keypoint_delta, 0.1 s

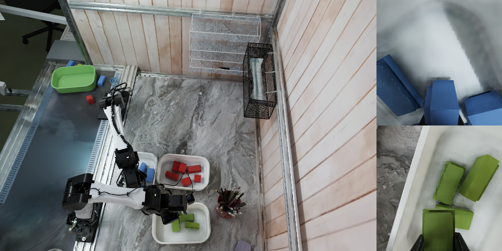R -56 1147 246, 28 96 2, 35 -8 -93, 30. L -234 1201 397, 4 100 -8, -82 8 57, 23. Camera 1233, 0 86 51, 100 0 0

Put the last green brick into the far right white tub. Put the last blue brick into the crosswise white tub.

R503514496502500477487501504 L498495496513499486488501505
